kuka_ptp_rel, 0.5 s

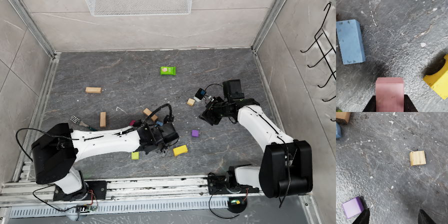R joints 5 75 43 -32 -24 -45, 291 -214 93, 36 43 -83, 81 -59 5, 57. L joints -68 99 62 -38 -12 -35, 168 -17 53, 28 -16 -95, -52 -86 -1, 29. Camera -108 -29 862, 47 -3 -88, -4 -100 1

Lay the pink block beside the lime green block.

R: PTP_REL {A1 8.59, A2 3.97, A3 0.19, A4 -3.49, A5 5.67, A6 -8.09}
R: GRIP(48.0)
L: PTP_REL {A1 -2.01, A2 -0.67, A3 -6.36, A4 -1.17, A5 -4.39, A6 -23.89}
L: GRIP(18.2)
